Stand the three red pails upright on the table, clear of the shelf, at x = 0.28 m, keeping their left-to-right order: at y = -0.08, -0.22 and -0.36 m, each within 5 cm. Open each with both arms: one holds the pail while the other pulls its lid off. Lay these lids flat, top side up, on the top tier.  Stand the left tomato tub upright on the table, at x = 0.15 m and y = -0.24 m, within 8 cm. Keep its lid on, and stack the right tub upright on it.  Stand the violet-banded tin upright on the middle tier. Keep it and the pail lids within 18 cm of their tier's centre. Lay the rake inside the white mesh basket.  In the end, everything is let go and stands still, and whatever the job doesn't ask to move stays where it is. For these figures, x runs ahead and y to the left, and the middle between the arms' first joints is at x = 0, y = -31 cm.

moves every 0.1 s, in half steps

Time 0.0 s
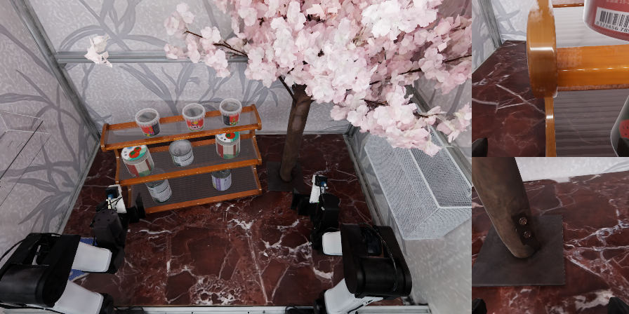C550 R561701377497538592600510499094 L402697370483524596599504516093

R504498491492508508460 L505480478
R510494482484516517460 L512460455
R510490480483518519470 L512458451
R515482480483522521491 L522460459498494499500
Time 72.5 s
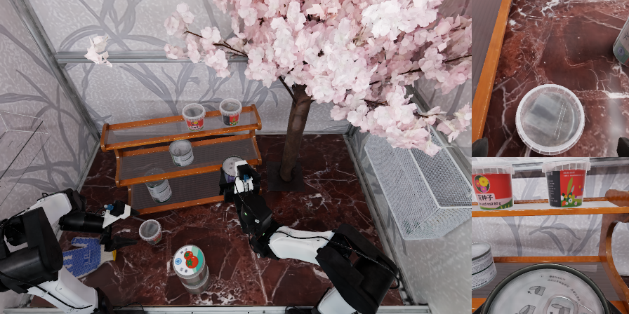C550 R496658373476493597597504525075 L419698341583555513516500401093

R470500555486502487500
R467522569488500488500
R466536577488500488500
R463540578489496489500
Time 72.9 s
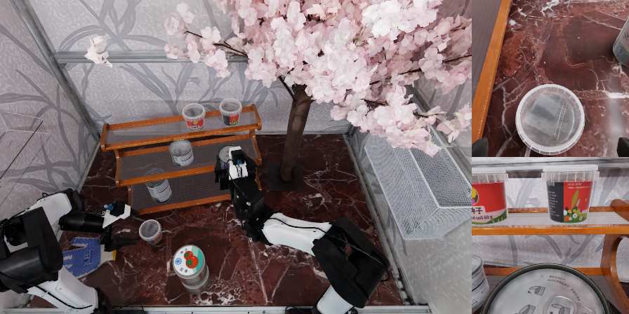C550 R493655380478496598598502522075 L419698341583555513516500401093

R460532574492494492500
R460522574495494496500
R458518574497494497500
R458518574497494497500
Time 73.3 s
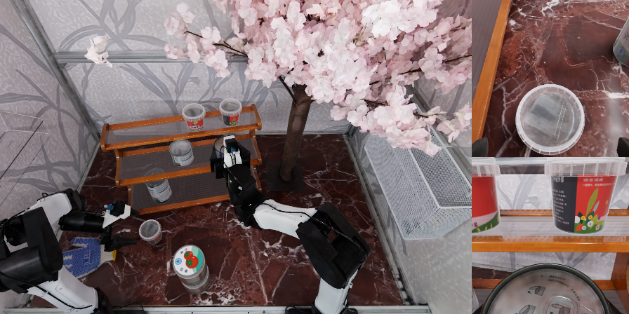C550 R489656392478497598598501522075 L419698341583555513516500401093

R459522572495494496500
R467524553495494496500
R472528547493494495500
R473532543493494495500
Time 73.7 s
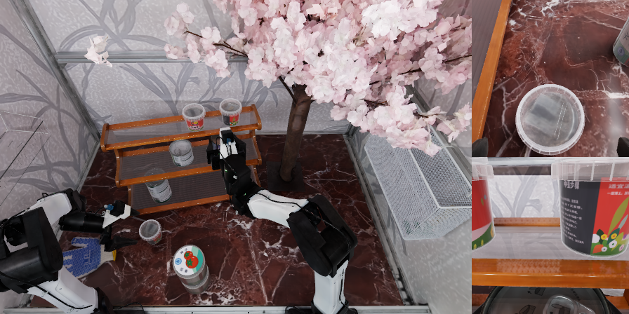C550 R486656400477497597597501523075 L419698341583555513516500401093

R472532545495494496500
R475532539495496496500
R479540528495496496500
R481542520495496496500
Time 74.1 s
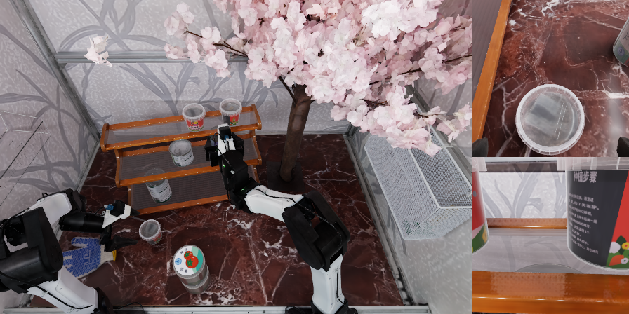C550 R485657403477498597597501523075 L419698341583555513516500401093

R484542517494496498500
R485538515
R486538513
R488540512
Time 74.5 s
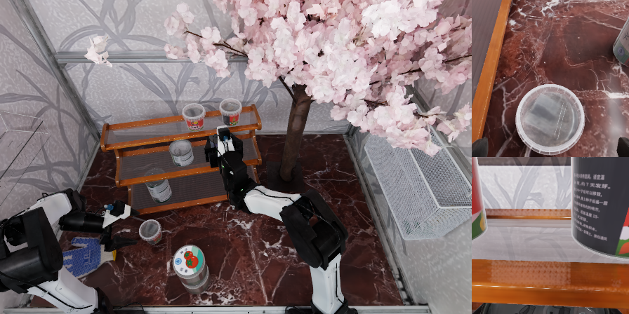C550 R484660404476500597597500524075 L419698341583555513516500401093

R488538512
R488534512
R489532511
R489530511
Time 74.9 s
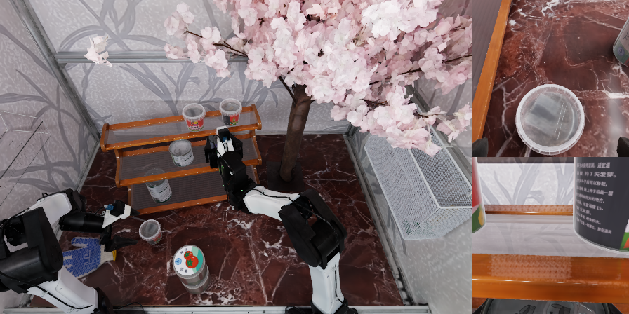C550 R484661404476500597597500524075 L419698341583555513516500401093

R489530511
R489530511
R492528510
R495512507
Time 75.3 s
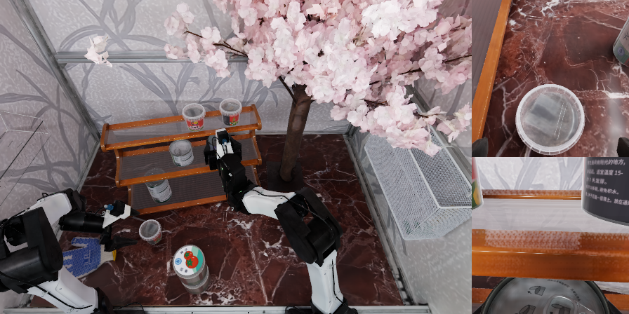C550 R483664405475501597597500525075 L419698341583555513516500401093

R497500503
hold
hold
R497500501500500500515
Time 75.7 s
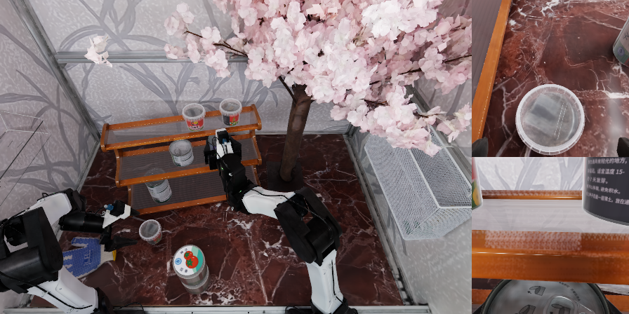C550 R483664405475500597597500525075 L419698341583555513516500401093

R500500500500500500515
R500502500501500498511
R500508500
R500510500
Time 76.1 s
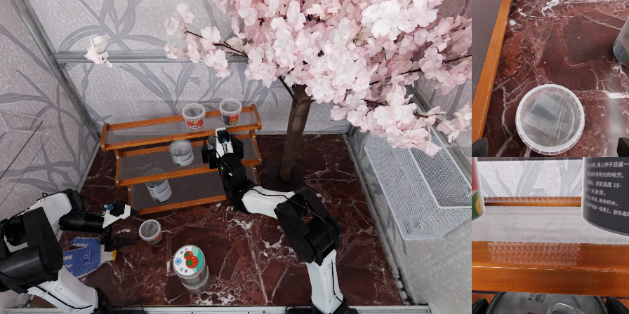C550 R483663406475499597597501525089 L419698341583555513516500401093

R500510500
R508512471495496496500
R514512441493492495500
R520510415493490497500
R525480404497488501500
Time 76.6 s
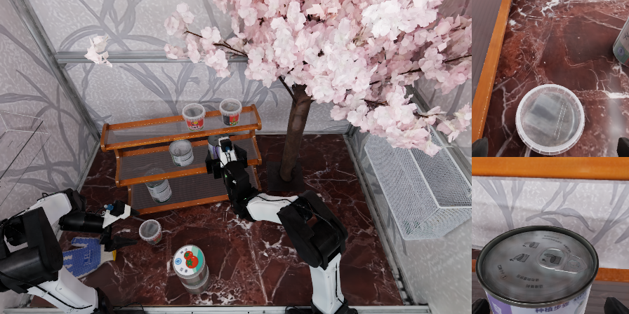C550 R486670400474506596596498526089 L419698341583555513516500401093

R515460398500484504500
R509462395500480504500
R503474421498484504500
R487488423496476500500
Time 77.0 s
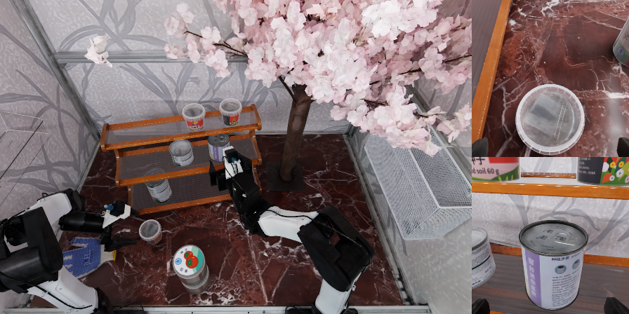C550 R488665385465505594594499535089 L419698341583555513516500401093

R471498420493466497500
R474506428492470494500
R465504424492464494500
R457506421490458492500
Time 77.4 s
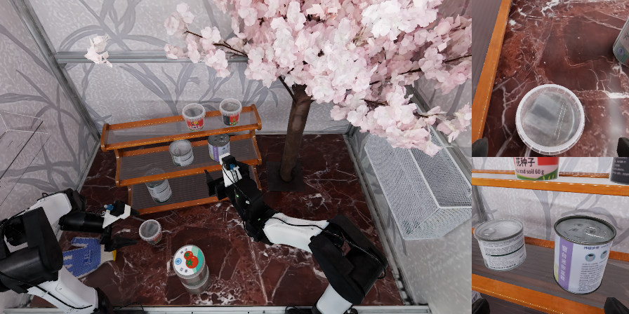C550 R484665376452508587587499549089 L419698341583555513516500401093

R451512410489450489500
R445512403489446489500
R445514399489446489500
R446518397488444486500
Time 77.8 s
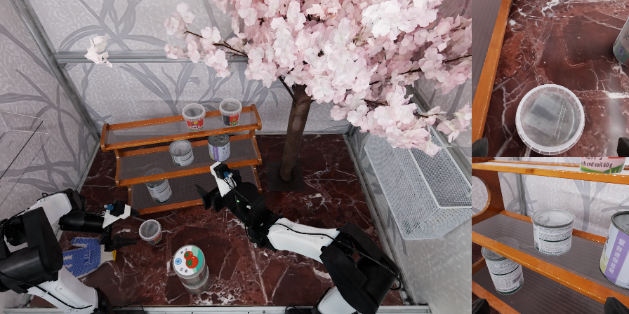C550 R475665365432513572573500568089 L419698341583555513516500401093

R448524402489444485500
R450528407489444485500
R452538419491444485500
R450540429493444486500
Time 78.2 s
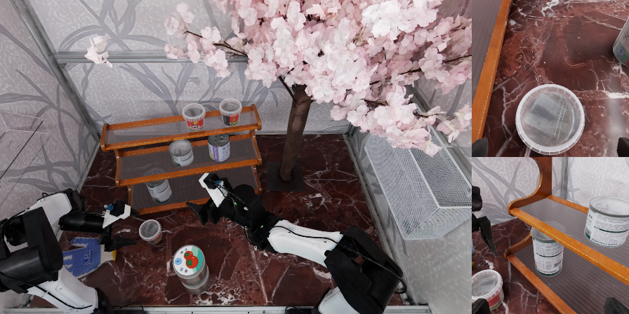C550 R468669354417519552553500585089 L419698341583555513516500401093

R448548443497444488500
R445558455497442486500
R449562461497442486500
R453556463500442489500
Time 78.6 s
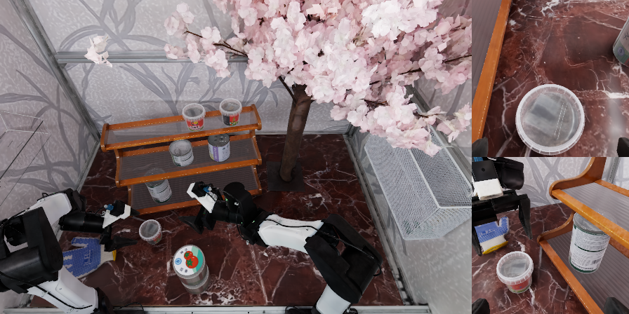C550 R459678349407526528529500596089 L419698341583555513516500401093

R456554464500442489500
R455556462500442489500
R461568468498448488500
R468580473498456488500
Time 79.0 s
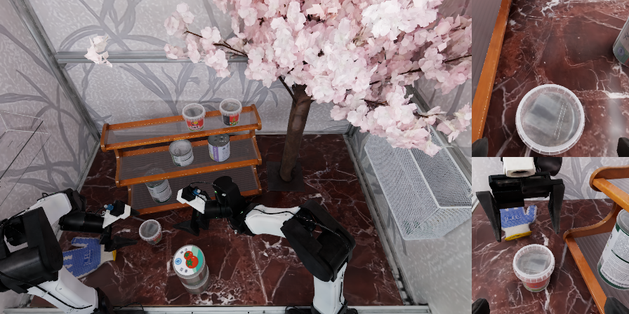C550 R451686347404529504504499600089 L419698341583555513516500401093

R477584477498462490500
R489562480497474492500
R494548484499480493500
R496536490500484496500
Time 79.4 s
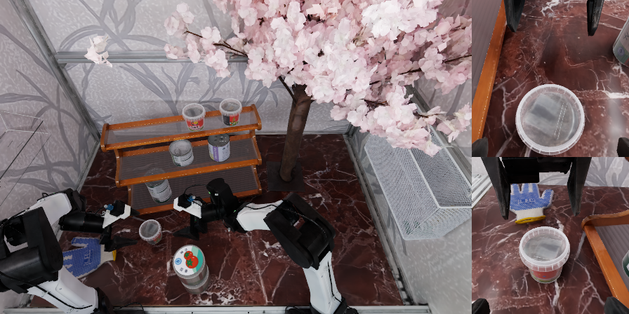C550 R448696346406532493492500600089 L419698341583555513516500401093

R493536495500486496500
R496542494498488495500
R499540493496490494500
R501532492496492494500
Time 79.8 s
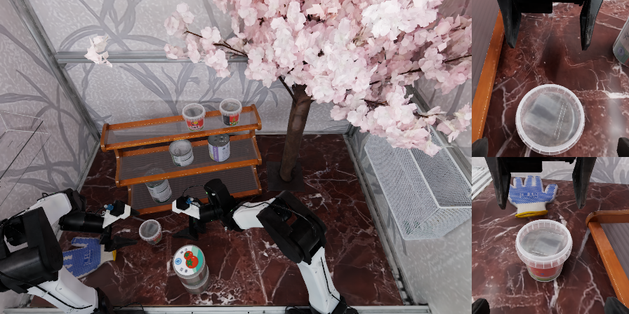C550 R447701346406533489488499599089 L419698341583555513516500401093

R501528492496492494500
R501526492495492496500
R501528492495494496500
R503530493496494494500
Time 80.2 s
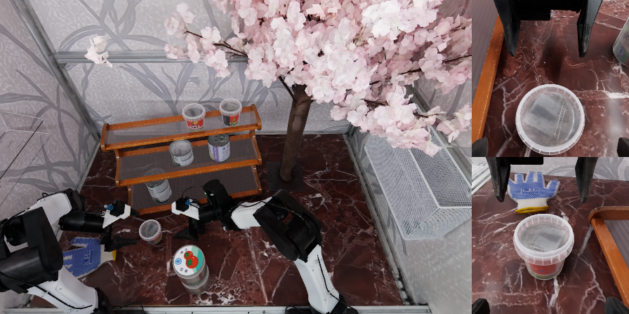C550 R446704347407534487486499599089 L419698341583555513516500401093

R503522493495494496500
R503512493497494497500
R504508491495496496500
R506510492495496496500
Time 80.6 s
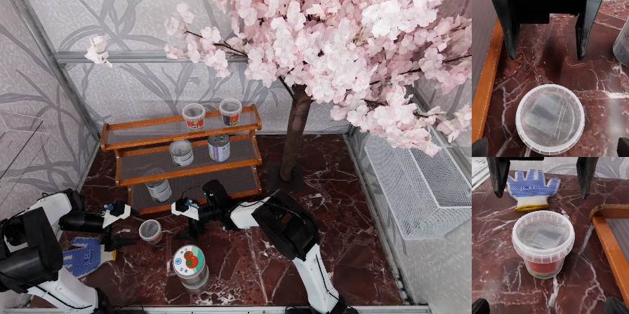C550 R445705347407534487485498599089 L419698341583555513516500401093

R506510490495496496500
R506510490495496496500
R506510492495498496500
R504508495
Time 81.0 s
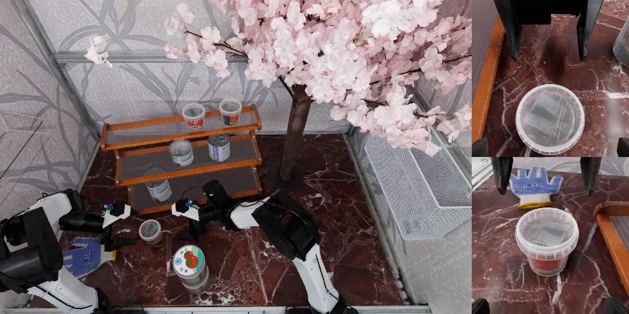C550 R446706346407535485484500599089 L419698341583555513516500401093

R503504497
hold
hold
hold
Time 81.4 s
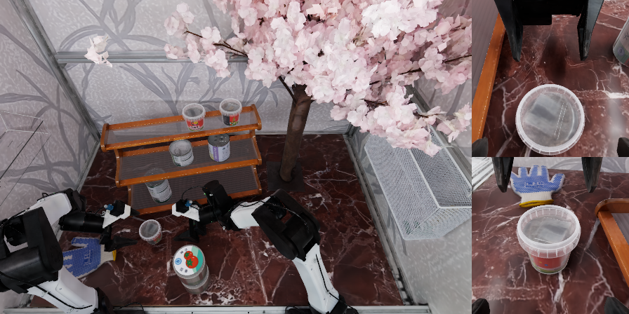C550 R446706346408535485484501599089 L419698341583555513516500401093

hold
R477510497500500500495 L499500502
R454520496500500500495
R434526496499500502494
R425526492
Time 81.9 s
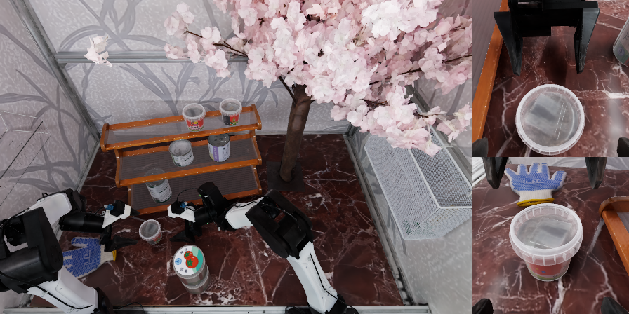C550 R441710345408536483482502598083 L419698341583555513516500401093

R427518493
R430510497503506503500
R438506502505508504500 L516510504500500500495
R446504504505508504500 L527516507500500500495
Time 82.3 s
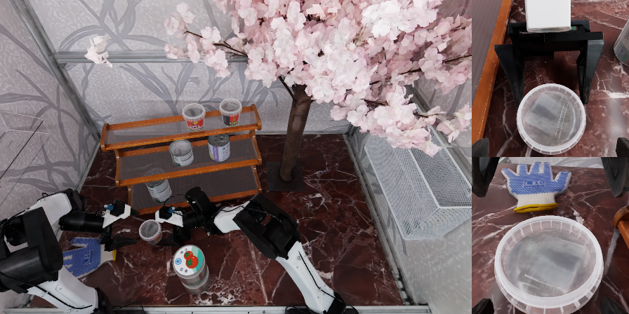C550 R432713343408535482481502598083 L419698341582555513516500401090

R457504504504506502500 L534522508500500500495
R464502504504506502500 L533518509
R474500504502506501500 L519508512
R481500503 L516504513
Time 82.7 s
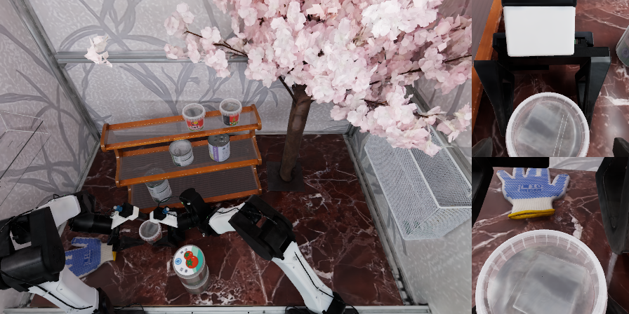C550 R428714344408535483482500598083 L424702342582556512515498401087

R488502502 L515502511
R488502502 L521504507
R488504502 L521504507
R489504500 L520504509
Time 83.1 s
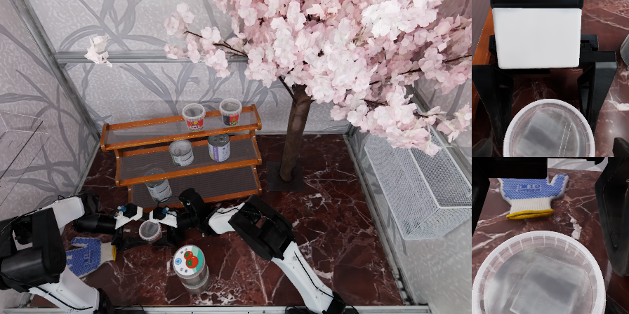C550 R427714344408535484483501599083 L426703342582556512516498401087

R491502501 L518502510
R494500500 L512500507
R497496503 L508496506
R498496504503500503495 L505494504505500498495
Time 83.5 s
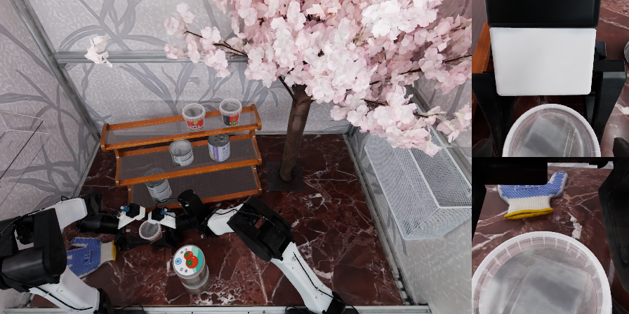C550 R427715344408536485484501599083 L427704343582556512516498401087

R498496504503500503495 L505494504505500498495
R499496502501500503490 L506494502505500498490
R499498502501500503490 L506494502504500500490
R500498500500500500490 L506494502504500500490
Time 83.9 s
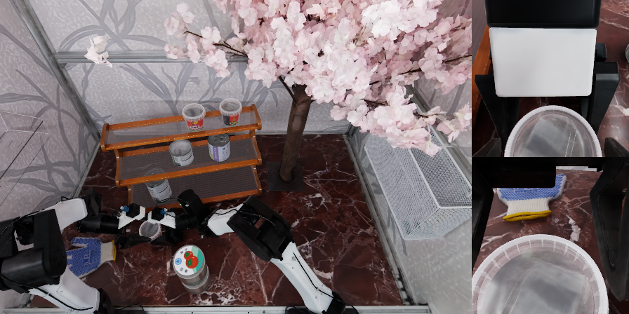C550 R426714344407535485484500599069 L427704343582555513516499401072

R500500500500500500490 L504496502503500499490
R500500500500500500490 L502498501501500498490
R500500500500500500490 L501502498500500500490
R502500501500500500490 L502502496498500499491
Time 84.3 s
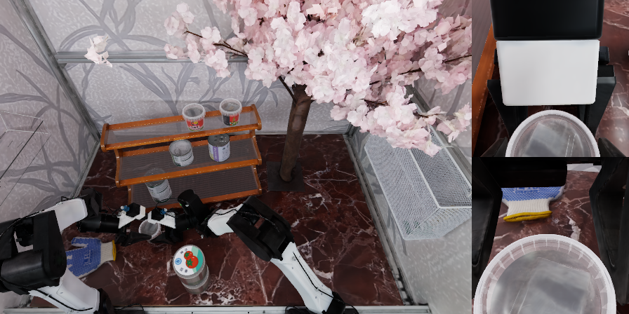C550 R426714344407535485484500599059 L428703344582555514516502401064

R502500501500500500490 L502502496496500498495
R502500501500500500495 L500502496496500498495
R502500501500500500495 L500502496496500498495
R502500501500500500495 L502502496496500498505
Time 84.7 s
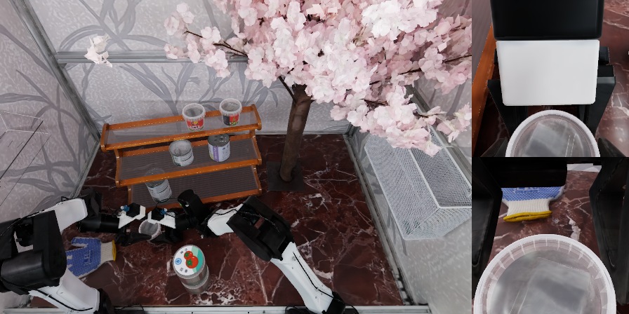C550 R426714344407535485484500599058 L428703344582555514516501401064

R502500501500500500505 L502502496
L502502496
L500502496
L502502496
L502500496
L502500496
L502500496
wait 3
L501492498
L501482498
L501472498
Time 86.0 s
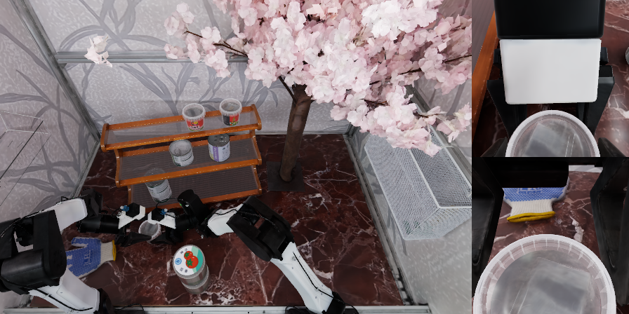C550 R426714343408534484483501599058 L428703343583555514517500401064

L500464500
R500502504 L489450500
R501506503 L479436498
R503510503498504495500 L467416501506494500500
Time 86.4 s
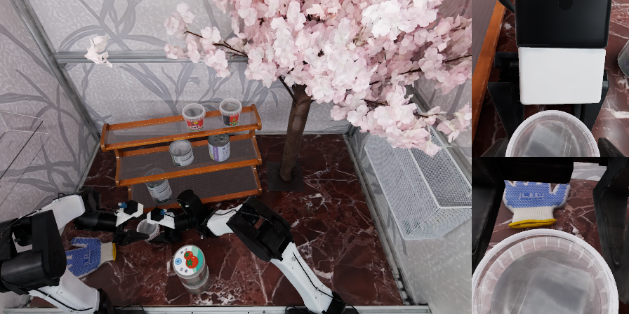C550 R425712343407532483482498598058 L427700343583555511516496401064

R506514502497504492500 L457402504508486501500
R503506497 L460420507511488505500
R502502494 L467422517511478505500
R502500494 L471420527508468506500
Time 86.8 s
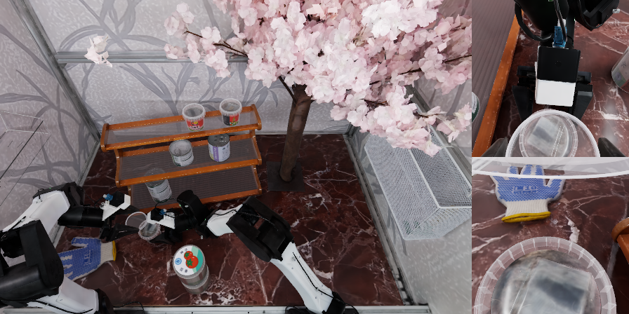C550 R426714344407535486485499599058 L422687343582554518525495403064

R502500494 L476436527510470506500
R502500496498498499518 L471426538510464506500
R502500494498496499518 L468422545510458506500
R502498496497498501512 L468436545512464507500
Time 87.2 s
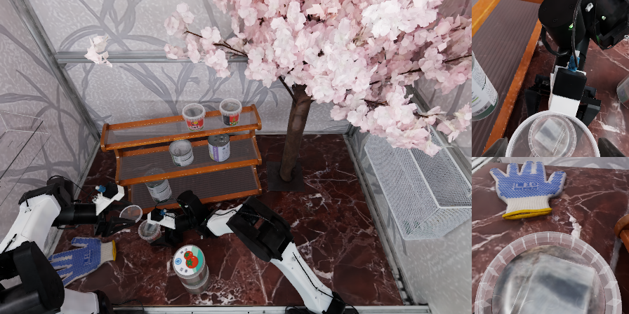C550 R426715343408536486485501599075 L420678345578555530540493409064

R499494497 L466424551516460509500
R498492499 L463418556514456508500
R498492499 L466430551516462509500
R521482502 L469420559517458511500
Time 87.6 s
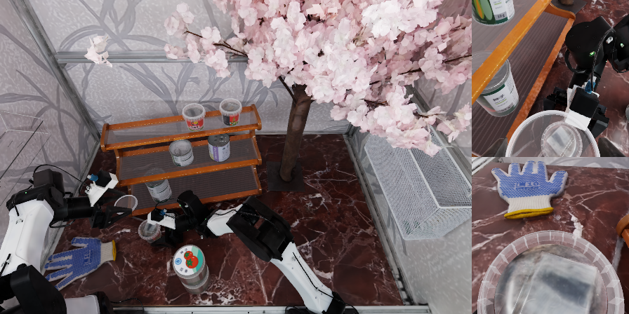C550 R426715343408536485484502599075 L418669348572554543555491417064

R543470507 L473416565514454513500
R542466509 L474426563515460515500
R539438514508498508500 L481414570517458516500
R540432513508498508500 L485412576517454516500
